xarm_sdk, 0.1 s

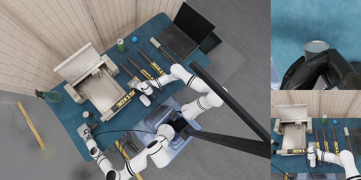R 372 59 66, -47 48 -74, 86 5 -51, 48, tips -27 93 121, -37 132 139, -36 83 85, -46 84 66, -63 80 59. L 360 527 62, -21 -18 -96, 98 2 -21, 47, tips 7 91 121, 21 130 144, 23 80 81, 36 84 68, 53 80 60. Camera 188 199 1258, 15 -13 -98, -65 -76 0
right.set_servo_cartesian([371.7, 59.3, 65.8, -145.5, -26.2, 76.6])
right.set_gripper_position(413)
right.move_thumb(-26.6, 92.7, 120.5)
right.move_index(-37.4, 132.5, 138.5)
right.move_middle(-36.4, 83.4, 84.7)
right.move_ring(-46.3, 84.3, 66.0)
right.move_little(-63.0, 80.1, 58.7)
left.set_servo_cartesian([360.4, 527.4, 62.3, -167.6, 9.9, 93.2])
left.set_gripper_position(420)
left.move_thumb(7.0, 90.9, 121.0)
left.move_index(21.2, 130.4, 143.7)
left.move_middle(22.7, 80.0, 81.0)
left.move_ring(35.7, 83.7, 67.6)
left.move_little(52.9, 80.2, 60.4)

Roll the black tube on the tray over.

right.set_servo_cartesian([373.3, 63.5, 67.5, -136.5, -24.8, 72.3])
right.set_gripper_position(203)
right.move_index(-37.4, 132.8, 138.6)
right.move_middle(-36.3, 83.4, 84.6)
left.set_servo_cartesian([360.3, 527.4, 62.2, -167.6, 9.9, 93.2])
left.set_gripper_position(210)
left.move_thumb(7.0, 90.7, 121.3)
left.move_index(21.2, 129.9, 143.7)
